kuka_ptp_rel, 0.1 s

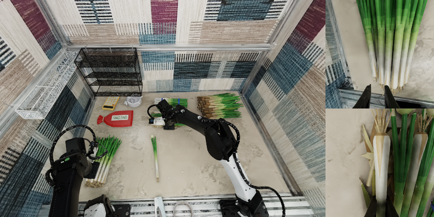R joints 38 138 116 -46 9 -53, 453 14 24, 36 10 -93, 93 -3 36, 13. L joints 21 53 41 -62 -9 30, 162 394 109, 19 25 -95, -12 -95 -28, 21. Camera -45 51 798, 63 -1 -78, -4 -100 -1

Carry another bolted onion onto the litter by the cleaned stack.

R: PTP_REL {A1 0.07, A2 -0.01, A3 -0.04, A4 0.07, A5 0.24, A6 0.00}
R: GRIP(10.0)
L: GRIP(21.8)
